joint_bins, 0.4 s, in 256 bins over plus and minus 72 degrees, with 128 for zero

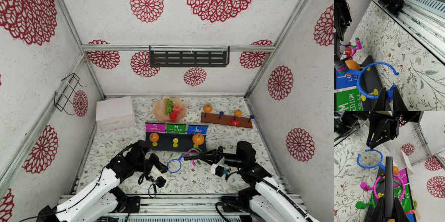R joints 18 42 20 -1 -57 -70, 169 -98 200, 21 95 -21, 63 3 78, 14. L joints -39 50 34 -34 36 87, 125 80 159, 6 -78 -62, -63 45 -63, 10. Camera -115 75 894, 63 -1 -78, 0 -100 0

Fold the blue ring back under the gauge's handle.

127 109 127 130 144 165 0 92 127 105 198 74 73 0
